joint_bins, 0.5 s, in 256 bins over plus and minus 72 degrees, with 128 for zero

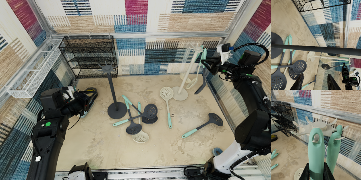R joints -20 102 93 -6 -61 -13, 501 -336 358, 75 65 -14, 66 -75 0, 20. L joints 10 56 58 -30 37 -61, 313 256 310, 79 -47 -38, 23 -36 91, 38. Camera -47 57 795, 63 -1 -78, -3 -100 -1

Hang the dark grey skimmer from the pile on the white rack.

128 128 129 127 128 127 1 128 128 128 128 128 128 107
